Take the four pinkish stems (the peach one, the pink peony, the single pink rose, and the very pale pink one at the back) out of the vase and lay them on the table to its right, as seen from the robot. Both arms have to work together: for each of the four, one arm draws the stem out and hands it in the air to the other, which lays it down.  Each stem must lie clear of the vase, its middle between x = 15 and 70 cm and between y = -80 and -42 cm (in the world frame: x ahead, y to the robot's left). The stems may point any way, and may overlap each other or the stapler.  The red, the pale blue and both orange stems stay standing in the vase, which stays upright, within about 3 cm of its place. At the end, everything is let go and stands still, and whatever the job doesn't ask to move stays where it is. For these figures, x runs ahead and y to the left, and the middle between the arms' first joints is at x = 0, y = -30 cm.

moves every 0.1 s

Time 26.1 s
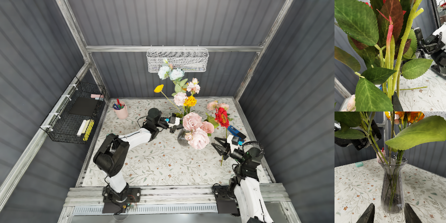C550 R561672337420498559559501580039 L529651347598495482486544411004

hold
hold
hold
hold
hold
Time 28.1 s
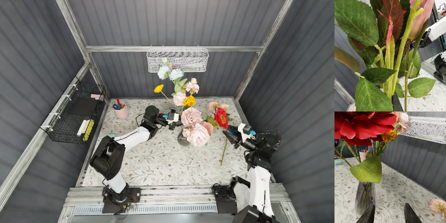C550 R576652347429503571569481570039 L528638345598490481488547413004

R533462522506504484500 L494421478500500499500
R523457517509500482500 L498425479499499502500
R511446513514496479500 L501430481498498504500
R505442510516493477500 L504434482498498504500
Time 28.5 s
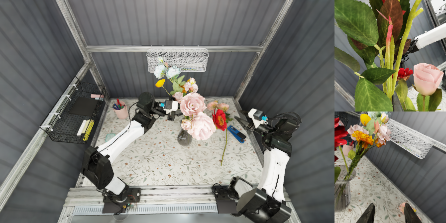C550 R586636355433507574566461564039 L526613341597487481491553416005

R498440507517491476500 L513438490495501499500
R496442506516491477500 L521442499492503495500
R476452495509486484500 L532445509491508489500
R458460484503482490500 L540448518491511486500
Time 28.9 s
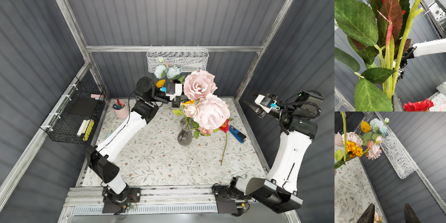C550 R584607358429510570543427554039 L532585339595477477495560420005

R444468475496479496500 L539470512498515488500
R440472471492478499500 L533487500507517491500
R446478473489481500500 L521500490509515495500
R454483478487484500500 L513505485509513499500
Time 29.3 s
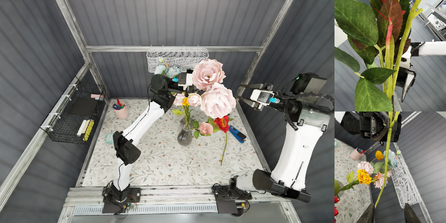C550 R567592350416512553525421557039 L542579344588468465495566425005

R469495486486490501500 L506506486504510502500
R481503493486494501500 L504506489500507504500
R492512499486498502500 L505508493497505505500
R497512503488499502500 L508510497494504506500
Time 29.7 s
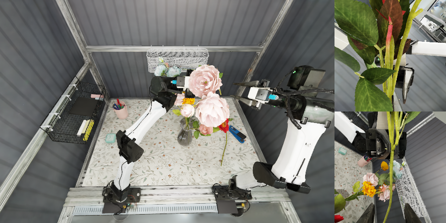C550 R558587345412515544518423561039 L541578340585468458495573432005

R499513504489500502500 L509510499493504507500
R499512504490499502500 L509511499493504507500
R499511505491499502500 L508510500493503506500
R499510505492499502500 L506509503495502505500
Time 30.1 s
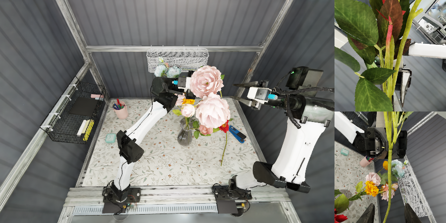C550 R558588345412516544518425564039 L542579339584469457491572431005

R499508504494499501500 L504506503496501504500
R499505502495500501500 L501501502
R499503501497500501500
hold
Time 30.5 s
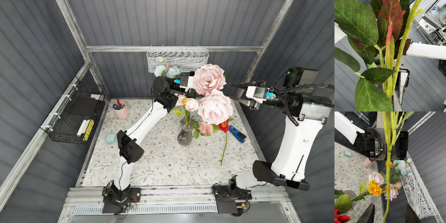C550 R558591346411518542519430569039 L543581340585471457487568428005

hold
R500497498
R500496497
R500496497
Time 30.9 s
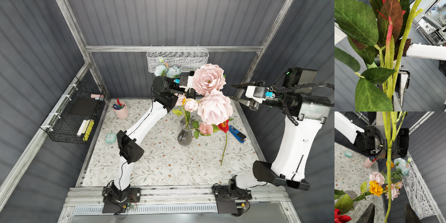C550 R558591346411518542519430569039 L543580339585470457487568428005

R500497498
R500498499
hold
hold
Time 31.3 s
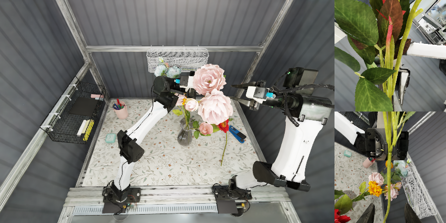C550 R558590346411517543519429568039 L543581340585471457487568428005

hold
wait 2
R495502504
R489504507
R481507512499500500495
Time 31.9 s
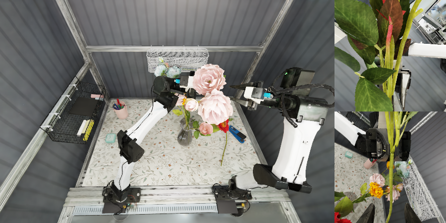C550 R555592346410517541518430569038 L543581340585471457487568428005

R477506517500501500495
R477504521501503500495
R479502523502504500500
R485500520502505500500
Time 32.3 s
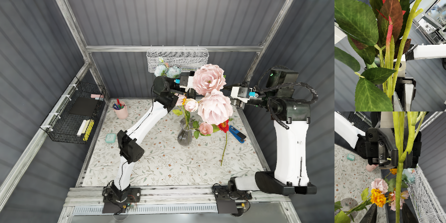C550 R548594349409518538516431571033 L543581340585471457487568428005

R490498516502505500500
R496497511502505500495
R499498507502504499495
R501499505501503499500
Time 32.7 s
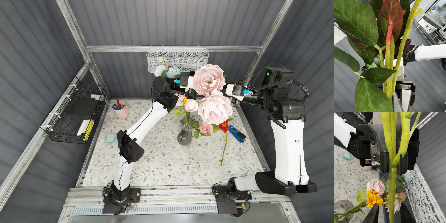C550 R545594352411518541518431570028 L543581340585470457487569428005

R500500504
R500500503
R500499502
R500499502501501500495
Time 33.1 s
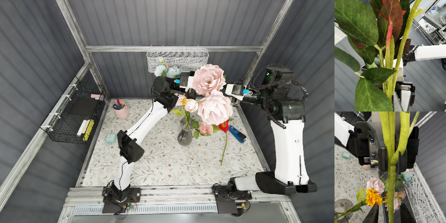C550 R545594353411518542519430569027 L543581340585470457487569428005

R500499502501501500495
R500499501501500500490
R500500500501500500490
R500500500500500500490
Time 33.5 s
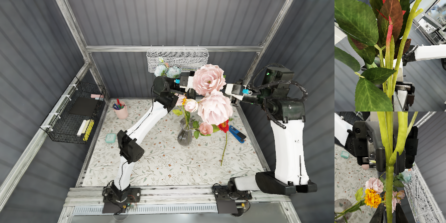C550 R545594353411518543519430569014 L543581340585470457487569428005

R500500500500500500492
R500501500500500500494
R500500500500500500495
hold
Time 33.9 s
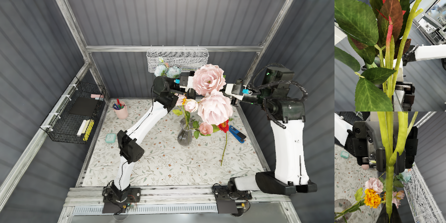C550 R545594353411518543519430569003 L543580340585470457488569428005

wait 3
R500501500500500500505
hold
hold
L500500499500500500520
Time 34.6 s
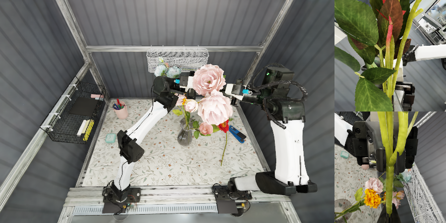C550 R545594353411518543519430568002 L543580340585470457488569428007

L500500499500500500520
L500500499500500500513
hold
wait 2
L492504504
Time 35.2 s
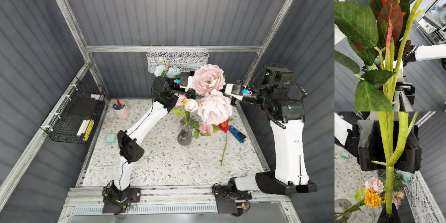C550 R545594353411518543519430569002 L543580340585470457488569428023

L483508509
R510505504496504501500 L472527514500499503500
R519510508492508502500 L460541516502497506500
R540521517484516504500 L463557508504495509500
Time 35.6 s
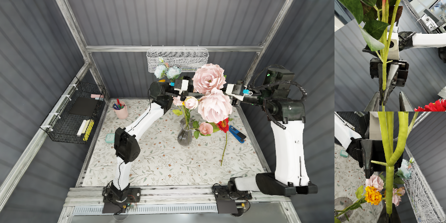C550 R549596355414519547523432570002 L537594349589474462486563424023

R557530525477523507500 L470563498508494510500
R567537528472526509500 L478567489507490510500
R567541527469527511500 L482569488505487509500
R566541526468526511500 L483573491500481509500
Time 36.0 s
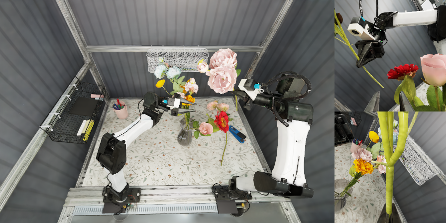C550 R571605364429526566549450572002 L530618346595486471485560422023

R567545528467527512500 L484576498497476508500
R570549531465529512500 L485579503495469508500
R570548529466530511500 L486579505495465508500
R551559521466526505500 L488570505497464507500
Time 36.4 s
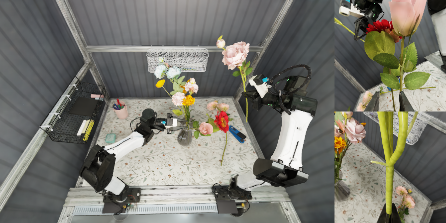C550 R591618373445540573571476566002 L524643344600494495498551414023

R533572514466522499500 L490560504499465505500
R513584507466517494500 L492539507502472503500
R502592505466514490500 L493521509504477501500
R498594505467513488500 L495498511507485498500
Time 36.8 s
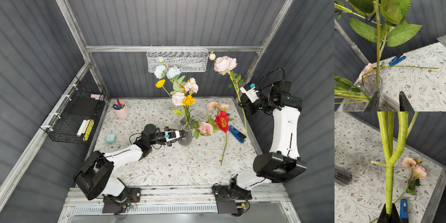C550 R596645376461569561582496557002 L522665343597507524518546413023

R500590506469513485500 L496486506508491496500
R503588509471513484500 L498483503508496495500
R504589510472513484500 L499484500507498496500
R504590509472513484500 L499486498506500496500
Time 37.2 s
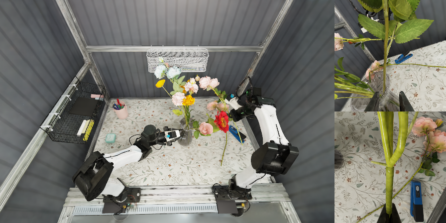C550 R593670377474587541586501551002 L521664345595506530523548415023

R503588508472512484500 L500487497506500496500
R502583508474511485500 L500489496505501497500
R502579506476510486500 L500492497503501498500
R503566502484508490500 L500495498
